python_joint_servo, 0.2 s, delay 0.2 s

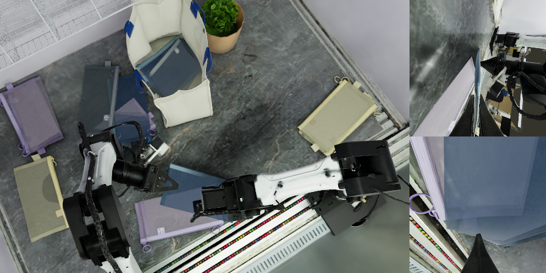R joints 68 102 59 -44 0 0, 120 -14 21, 3 7 -100, 92 -38 0, 0. L joints -14 128 86 -91 51 49, 240 110 79, -62 -65 -44, -28 -34 90, 8. Camera 102 87 1010, 22 -13 -97, -51 -86 0
right.servo_j([1.189, 1.782, 1.038, -0.760, 0.004, -0.008])
right.gripper.move(0.000)
left.servo_j([-0.244, 2.239, 1.492, -1.584, 0.891, 0.860])
left.gripper.move(0.008)

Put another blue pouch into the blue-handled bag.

right.servo_j([1.189, 1.802, 1.053, -0.807, 0.006, -0.008])
left.servo_j([-0.249, 2.236, 1.500, -1.584, 0.921, 0.864])
left.gripper.move(0.000)
